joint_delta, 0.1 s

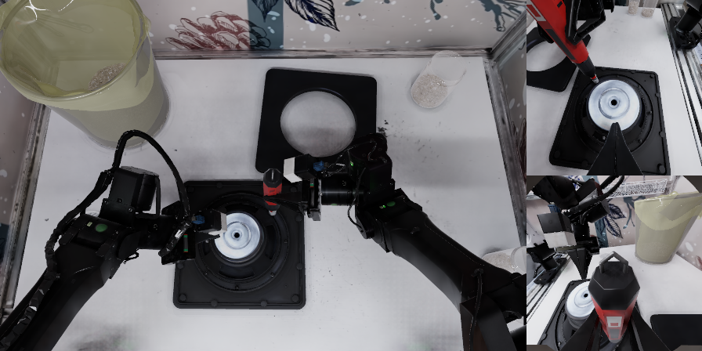R joints 23 104 56 21 -61 -19, 340 -4 174, 5 98 -21, 99 -7 -8, 32. L joints -16 85 53 -38 44 60, 261 107 133, 5 -73 -68, -100 -9 3, 0. Camera 147 2 848, 31 1 -95, 0 -100 -1

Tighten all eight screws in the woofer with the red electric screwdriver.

R495498489543479495468
